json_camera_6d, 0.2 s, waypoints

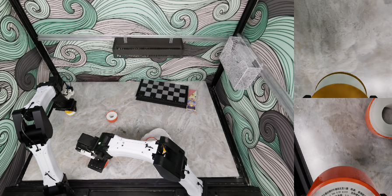R -229 301 781, -31 55 78, 29 -73 62, 67. L -464 72 978, 1 50 87, 100 5 -4, 57. Camera 888, 1 -64 -77
{"right": {"position": [-0.229, 0.301, 0.781], "rotation": [-0.907, -0.416, -0.064, 0.290, -0.727, 0.622], "gripper": 0.067}, "left": {"position": [-0.464, 0.072, 0.978], "rotation": [0.065, -0.867, 0.494, 0.998, 0.050, -0.045], "gripper": 0.057}}

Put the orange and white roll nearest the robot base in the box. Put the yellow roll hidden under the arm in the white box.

{"right": {"position": [-0.226, 0.289, 0.766], "rotation": [-0.897, -0.434, -0.088, 0.293, -0.729, 0.618], "gripper": 0.056}, "left": {"position": [-0.464, 0.056, 0.960], "rotation": [0.066, -0.884, 0.463, 0.998, 0.055, -0.037], "gripper": 0.045}}
